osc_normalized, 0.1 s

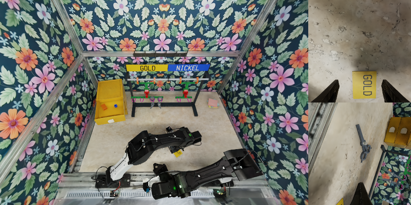R 61 55 102, 69 46 -56, 46 33 83, 0. L 192 -70 59, 26 15 -95, 50 -87 0, 63. Camera -117 68 886, 63 -1 -77, -1 -100 0

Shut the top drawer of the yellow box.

[0.000, 0.000, 0.000, 0.000, 0.000, 0.000, 1.00, 0.013, 0.075, 0.051, 0.009, -0.032, -0.021, -0.42]
